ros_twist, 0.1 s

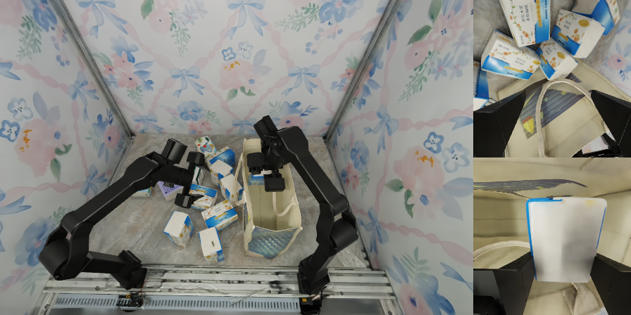R 315 -162 266, 31 2 -95, 95 7 32, 52. L 274 68 230, 29 -58 -76, 85 -21 48, 86. Camera -126 -51 867, 63 1 -77, 3 -100 1

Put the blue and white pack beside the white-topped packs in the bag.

right_twist: {linear: {x: 0.015, y: -0.005, z: -0.057}, angular: {x: 0.03, y: 0.12, z: -0.02}}
right_gripper: {position: 0.011}
left_twist: {linear: {x: 0.013, y: 0.011, z: -0.049}, angular: {x: 0.21, y: 0.19, z: 0.00}}
left_gripper: {position: 0.086}
